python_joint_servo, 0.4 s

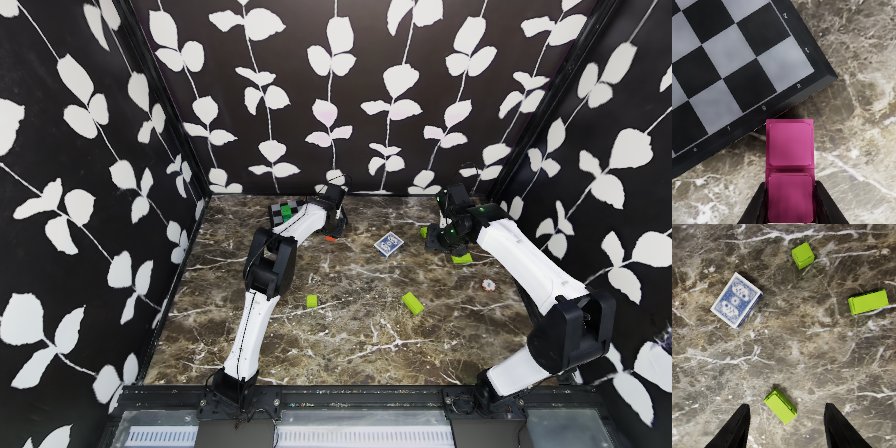R joints 18 90 83 -60 6 27, 355 -214 198, 39 1 -92, -19 -98 -9, 51. L joints -25 138 116 -43 -5 -6, 522 82 52, 41 -11 -90, -29 -96 -2, 31. Camera -136 81 884, 64 -1 -77, 0 -100 2
right.servo_j([0.312, 1.577, 1.443, -1.044, 0.103, 0.478])
right.gripper.move(0.051)
left.servo_j([-0.433, 2.408, 2.022, -0.748, -0.085, -0.107])
left.gripper.move(0.031)

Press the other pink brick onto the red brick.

right.gripper.move(0.052)
left.servo_j([-0.420, 2.396, 2.002, -0.598, -0.081, -0.101])
left.gripper.move(0.017)
